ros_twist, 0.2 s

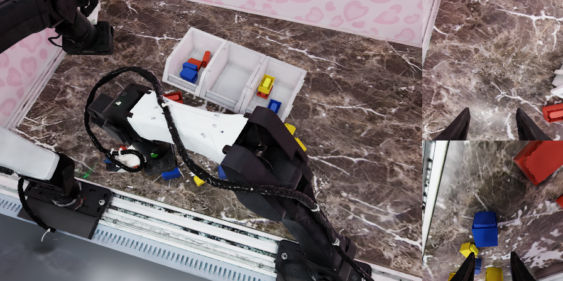R 130 92 67, 11 -12 -99, 86 50 3, 40. L 336 334 151, 38 12 -92, 29 -96 0, 51. Camera -93 -75 714, 42 11 -90, 27 -96 1

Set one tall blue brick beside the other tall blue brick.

right_twist: {linear: {x: 0.000, y: 0.000, z: 0.000}, angular: {x: 0.00, y: 0.00, z: 0.00}}
right_gripper: {position: 0.039}
left_twist: {linear: {x: 0.000, y: 0.000, z: 0.000}, angular: {x: 0.00, y: 0.00, z: 0.00}}
left_gripper: {position: 0.051}
